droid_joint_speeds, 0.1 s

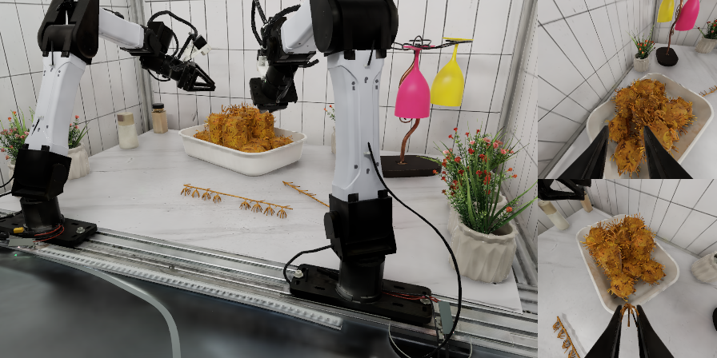R joints 35 102 79 -18 -1 1, 412 -8 181, 62 44 -65, 59 -81 0, 17. L joints 4 120 104 -27 50 43, 543 211 209, 50 -74 -45, -86 -50 -12, 42. Camera -503 -342 385, 87 31 -37, 34 -94 -1

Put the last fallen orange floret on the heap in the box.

[0.00, 0.50, 0.62, 0.02, -0.03, 0.01, 1.00, 0.00, 0.00, 0.00, 0.00, 0.00, 0.00, 0.55]
